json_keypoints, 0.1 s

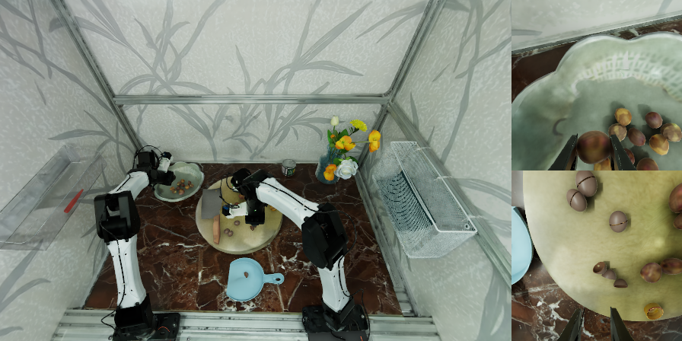R 307 -56 132, 4 5 -100, 100 -5 4, 28. L 600 347 66, 62 -15 -77, -27 -96 -3, 30. Camera -112 -62 888, 67 -1 -75, -3 -100 -2
{"right": {"points": [302.5, -61.9, 251.6, 283.2, -55.1, 130.9, 331.6, -57.4, 132.8]}, "left": {"points": [525.7, 364.5, 158.6, 592.9, 322.7, 65.0, 606.5, 370.5, 66.6]}}

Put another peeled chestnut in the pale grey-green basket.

{"right": {"points": [327.7, -69.5, 243.7, 303.0, -71.7, 123.9, 350.2, -65.4, 123.5]}, "left": {"points": [533.3, 365.3, 148.2, 590.2, 324.4, 48.1, 602.6, 367.9, 47.7]}}
